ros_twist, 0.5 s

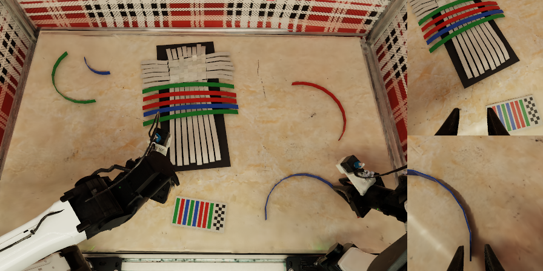R 209 -366 38, 47 41 -78, 66 -75 1, 26. L 220 100 160, 58 -23 -78, -37 -93 0, 31. Camera -2 8 859, 40 -1 -92, -1 -100 1

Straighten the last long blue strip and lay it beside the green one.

right_twist: {linear: {x: -0.002, y: 0.003, z: -0.001}, angular: {x: 0.02, y: 0.01, z: 0.00}}
right_gripper: {position: 0.026}
left_twist: {linear: {x: -0.001, y: -0.001, z: 0.002}, angular: {x: 0.00, y: 0.00, z: 0.00}}
left_gripper: {position: 0.031}
